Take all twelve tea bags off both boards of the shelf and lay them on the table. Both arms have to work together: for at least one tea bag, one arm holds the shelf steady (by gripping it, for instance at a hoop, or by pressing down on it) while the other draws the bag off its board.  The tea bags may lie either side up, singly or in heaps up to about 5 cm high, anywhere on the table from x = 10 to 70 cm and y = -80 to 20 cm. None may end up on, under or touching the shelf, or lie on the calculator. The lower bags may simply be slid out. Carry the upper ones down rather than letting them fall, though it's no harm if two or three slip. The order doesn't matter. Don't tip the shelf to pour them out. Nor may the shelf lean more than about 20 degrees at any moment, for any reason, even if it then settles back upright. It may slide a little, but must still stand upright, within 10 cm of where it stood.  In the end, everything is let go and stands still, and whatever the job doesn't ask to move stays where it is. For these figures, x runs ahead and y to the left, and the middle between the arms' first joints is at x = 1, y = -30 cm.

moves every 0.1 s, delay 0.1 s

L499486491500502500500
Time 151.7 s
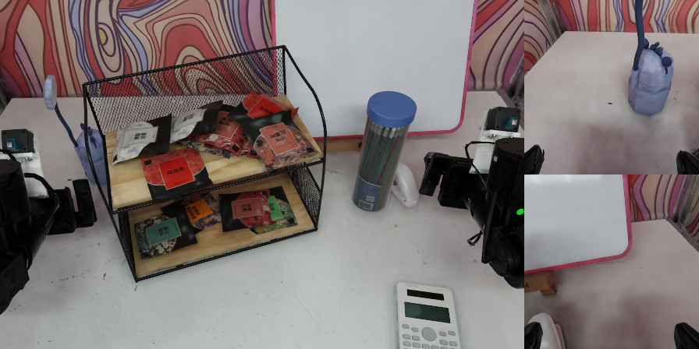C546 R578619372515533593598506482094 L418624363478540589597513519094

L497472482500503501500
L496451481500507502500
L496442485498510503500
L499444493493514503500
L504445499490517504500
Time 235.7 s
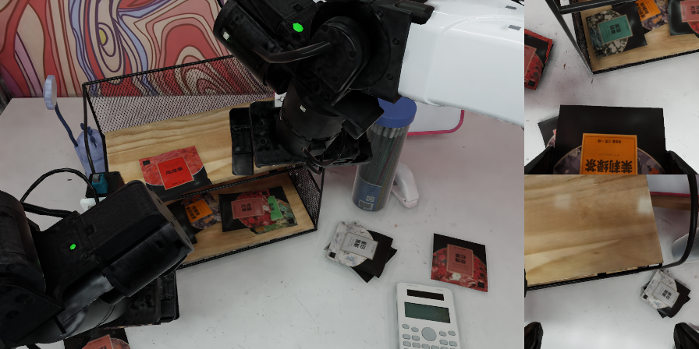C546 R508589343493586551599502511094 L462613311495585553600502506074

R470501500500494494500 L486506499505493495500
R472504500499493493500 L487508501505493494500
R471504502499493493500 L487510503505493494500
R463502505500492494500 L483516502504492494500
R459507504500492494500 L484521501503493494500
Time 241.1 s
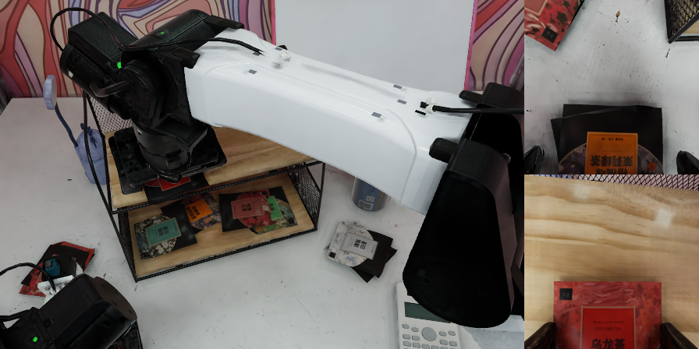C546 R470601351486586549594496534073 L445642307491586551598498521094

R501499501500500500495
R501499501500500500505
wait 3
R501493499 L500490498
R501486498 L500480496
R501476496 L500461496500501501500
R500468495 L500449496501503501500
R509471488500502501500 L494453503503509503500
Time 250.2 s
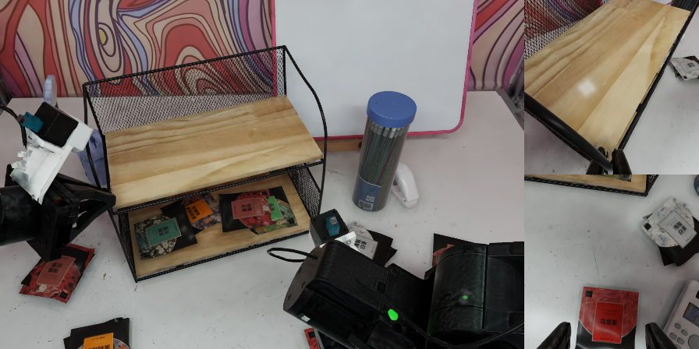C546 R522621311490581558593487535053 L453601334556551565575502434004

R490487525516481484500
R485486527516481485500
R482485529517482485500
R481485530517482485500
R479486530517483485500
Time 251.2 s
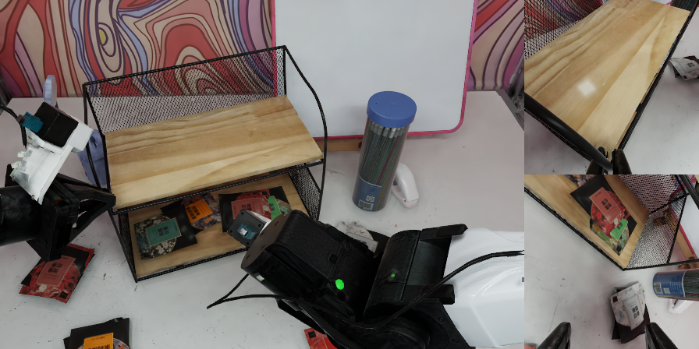C546 R513616330492563578555438556053 L453601334556551565575502434004

R471494529518483486500
R472494528518483486500
R474495524517483486500
R476497521517483486500
R479499516516483486500
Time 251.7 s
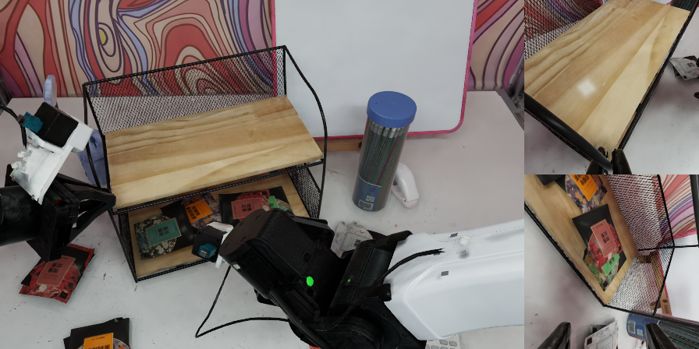C546 R504617339487551585528420552053 L453601334556551565575502434004

R483503513516483485500
R486508513515482484500
R486511516514482483500
R486510520511485488500
R485507520508488493500
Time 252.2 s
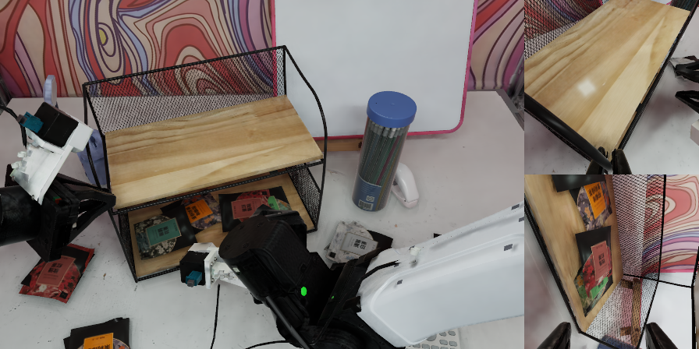C546 R498620344480541589501409542053 L453601334556551565575502434004

R486503518506490497500
R485500516505492500500
R484497514504493502500
R485496513504494503500
R487498511503494502500
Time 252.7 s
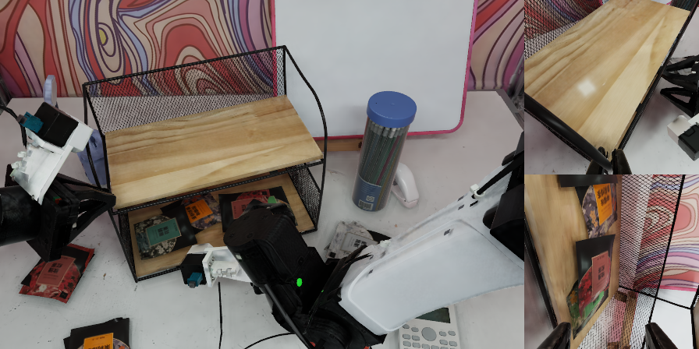C546 R495623350477539589490408538053 L453601334556551565575502434004

R489499510502495502500
R489500510502495502500
R490500509502495502500
R491499507502496502500
R493498504502496502500
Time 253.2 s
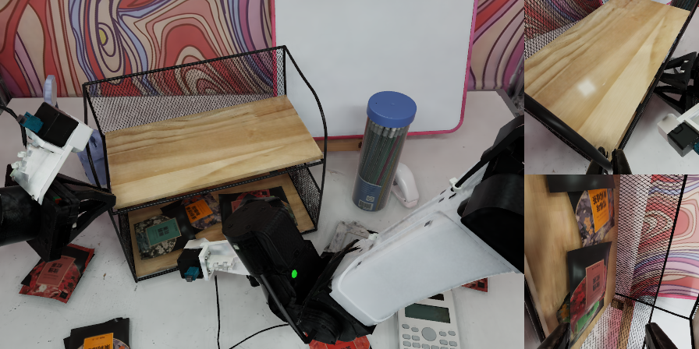C546 R494624353476538589489408536053 L453601334556551565575502434004

R493497503501496503500
R493497503501496503500
R494498503501497503500
R495498502501498503500
R496499501
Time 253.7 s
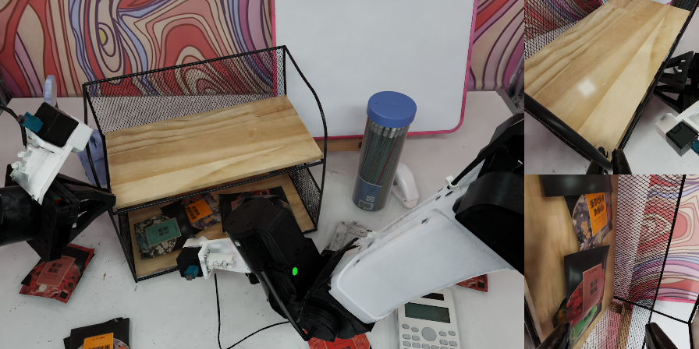C546 R493624354474537589489407536053 L453601334556551565575503434004

R497499500
hold
hold
hold
hold
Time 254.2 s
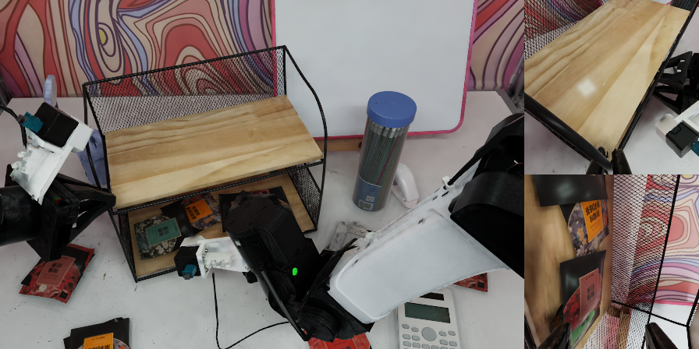C546 R492623354472536589490407535053 L453601334556551565575503434004

R497502511501500500500
R492502523
R489503532502500500500
R488502534
R488501531
R488501528
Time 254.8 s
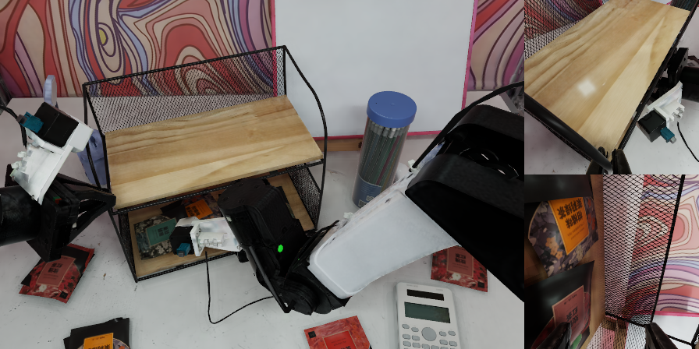C546 R488624365473535590491406534053 L453601334556551565575503434004

R489501527
R491504523499498498500
R495507515498498497500
R497511511497498496500
R497513509497498496500
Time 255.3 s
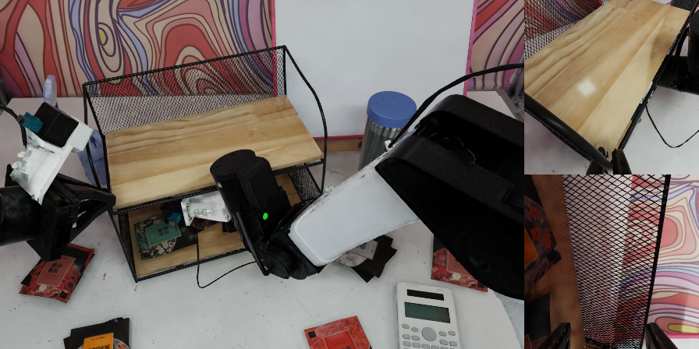C546 R484623376471532590493405531053 L453601334556551565575503434004

R497512508497499497500
R499514505497499497500
R500515502497499497500
R501514501497499497500
R501514500498500498500
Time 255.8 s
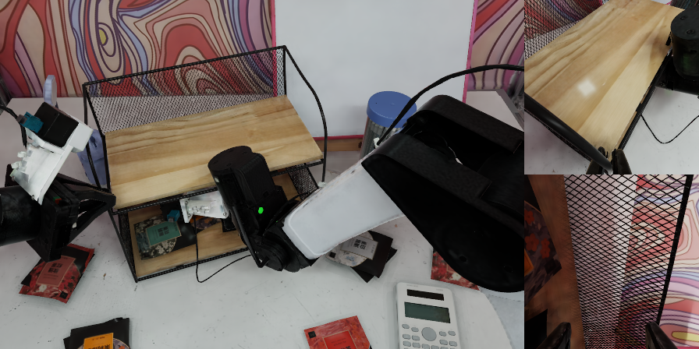C546 R483626379471533590492406532053 L453601334556551565575503434004

R501513500
R501513499
R501509499
R502510499
R503511498498500498500
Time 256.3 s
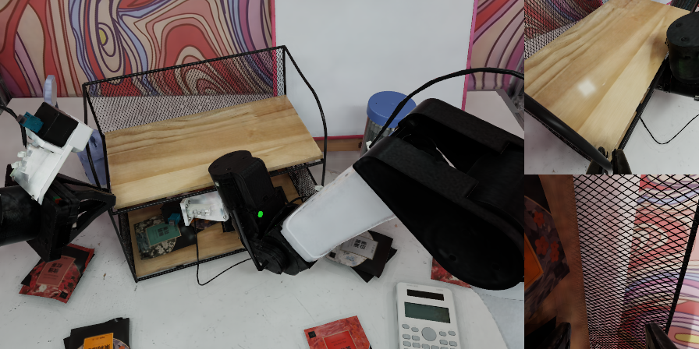C546 R482627379470533590492406532053 L453601334556551565575502434004

R503511498498500497500
R503511498497500497500
R503511498497500497500
R503511498497500497500
R503511498498500497500
R503511498498500497500
R503510498498500498500
R503508499
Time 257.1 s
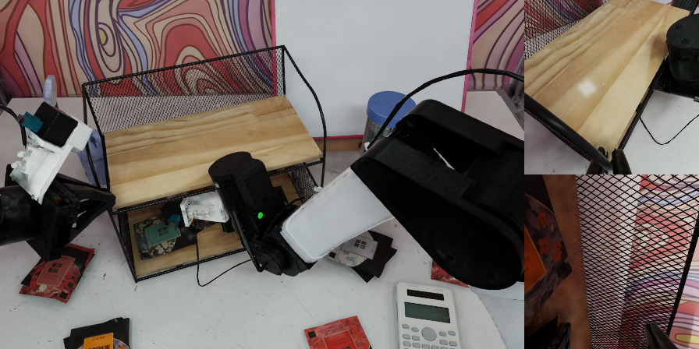C546 R482628379470533590492406532053 L453601334556551565575502434004

R503508499
R503507499
R504508495494500497500
R505509492490500495500
R506511487484500493500
R508512484479501492500
R511513476478501492500
R513514469479500492500
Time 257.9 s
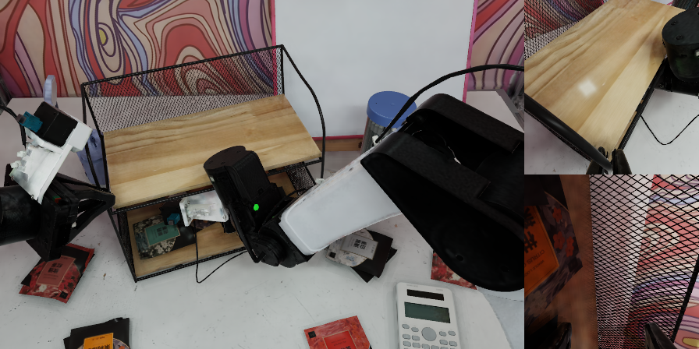C546 R483629378472542587489409540052 L453601334556551566575502434004

R513513461483500494500
R512512454486500495500
R507511449489500496500
R501511446490499496500
R497511446491499496500
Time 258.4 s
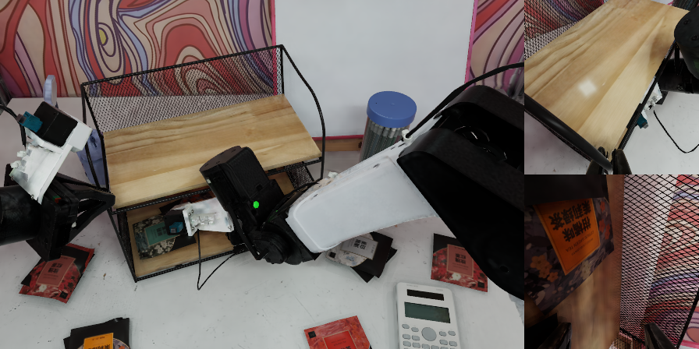C546 R486630369475553581486415551052 L453601334556551566575502434004

R498510447491499496500
R502511452492500497500
R506512456492499497500
R508513465492499498500
R509516470492499497500
